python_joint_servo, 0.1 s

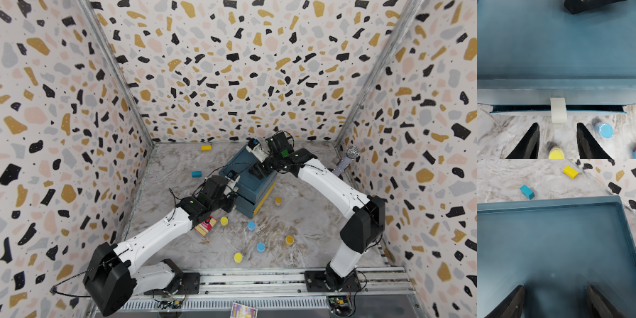R joints 33 102 96 -44 -10 -12, 385 -20 232, 45 49 -75, 75 -67 1, 60. L joints -40 69 50 -21 -3 -2, 284 79 182, 62 -45 -65, -58 -81 0, 39. Camera -121 67 885, 64 -2 -77, -1 -100 1
right.servo_j([0.577, 1.776, 1.680, -0.769, -0.182, -0.203])
right.gripper.move(0.060)
left.servo_j([-0.703, 1.207, 0.872, -0.366, -0.051, -0.036])
left.gripper.move(0.039)

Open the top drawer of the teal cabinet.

right.servo_j([0.580, 1.797, 1.658, -0.795, -0.181, -0.209])
left.servo_j([-0.705, 1.258, 0.903, -0.309, -0.055, -0.034])
left.gripper.move(0.038)
